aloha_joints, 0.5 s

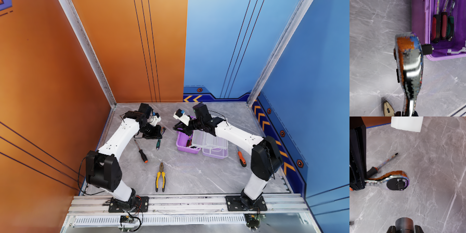R joints 35 102 80 -16 -34 -20, 347 53 206, 21 83 -51, 96 -28 -5, 17. L joints -15 90 80 -64 26 -7, 303 149 176, 12 -47 -87, -22 -87 44, 9. Camera -142 63 873, 65 0 -76, -1 -100 -1
[-0.269, 1.574, 1.402, -1.125, 0.446, -0.127, 0.10, 0.605, 1.777, 1.391, -0.285, -0.601, -0.356, 0.18]

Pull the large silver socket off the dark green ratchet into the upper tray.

[-0.269, 1.588, 1.402, -1.143, 0.423, -0.135, 0.00, 0.603, 1.744, 1.362, -0.284, -0.629, -0.358, 0.00]
